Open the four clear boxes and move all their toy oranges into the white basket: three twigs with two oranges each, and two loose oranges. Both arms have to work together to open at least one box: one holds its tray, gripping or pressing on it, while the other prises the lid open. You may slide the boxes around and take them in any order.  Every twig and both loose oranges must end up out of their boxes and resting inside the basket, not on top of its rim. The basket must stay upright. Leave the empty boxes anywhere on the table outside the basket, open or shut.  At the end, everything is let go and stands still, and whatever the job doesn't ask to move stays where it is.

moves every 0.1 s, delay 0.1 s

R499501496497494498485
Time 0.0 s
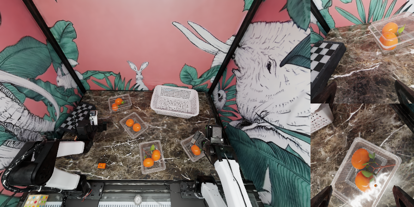C551 R570670316515586550582518445095 L406682361491541591599515503094

R498502492494489497485
R501499483488476493492
R504495475483465490500
R510490473481459488500
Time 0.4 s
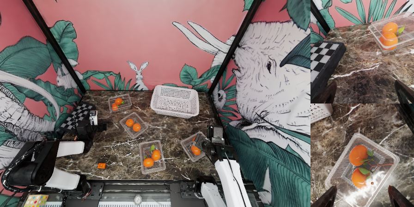C551 R571671314513588545588511453081 L406682361491541591599515503094

R512488474480456487500
R513495474478454488500
R512501476477452490500
R512511480478450493500
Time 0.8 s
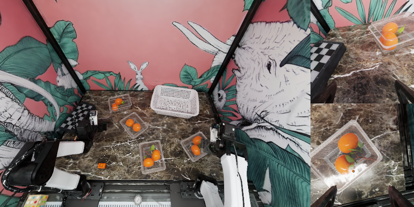C551 R577668307512594532599493486081 L406682361491541591599515503094

R512517484479449496500
R509524489483454501500
R507528494486460504500
R502525495489473506500
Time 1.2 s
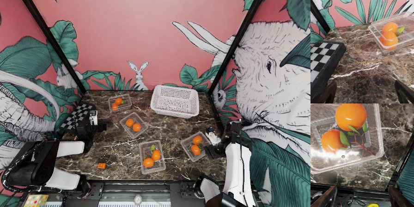C551 R583674302505599513596491528081 L406682361491541591599515503094

R497521493492484507500
R495512494495492505500
R494507495497495504500
R494504496498497504500
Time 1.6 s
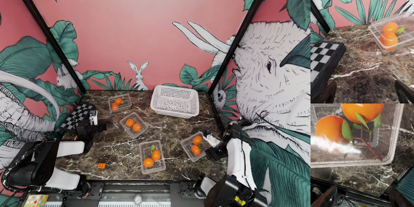C551 R585680301500600506590497543081 L406682361491541591599515503094

R494503496498498504500
R493503496498498504500
R493503496498499504500
R494503495498499504500
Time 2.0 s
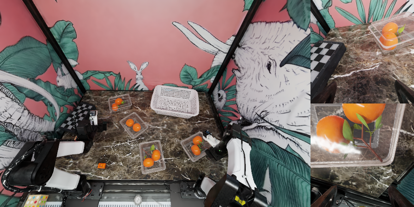C551 R584680301500600507589497545081 L406682361491541591599515503094

R495502496498499503500
R496501496
R497501497
R499500498
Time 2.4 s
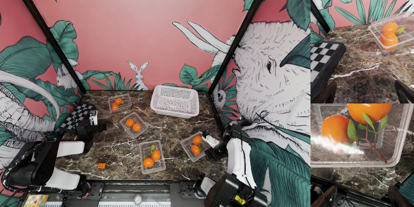C551 R583680300497600505589500546081 L406682361491541591599515503094

hold
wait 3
R501503501
R501507501
R501519501
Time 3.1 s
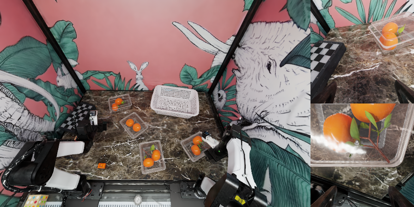C551 R583681300496600504589501546081 L406682361491541591599515503094

R502529502
R503527504
R505520509503501497500
R504509517505499496500
